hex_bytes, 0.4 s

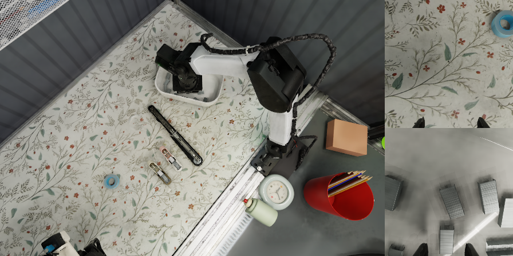R -15 730 365, -1 99 17, 100 0 3, 29. L -278 631 -160, -30 87 39, 80 0 60, 47. Camera 760, 0 96 27, 100 0 0

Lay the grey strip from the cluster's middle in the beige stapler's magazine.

7F9802812800800800B0280080080080080080080B
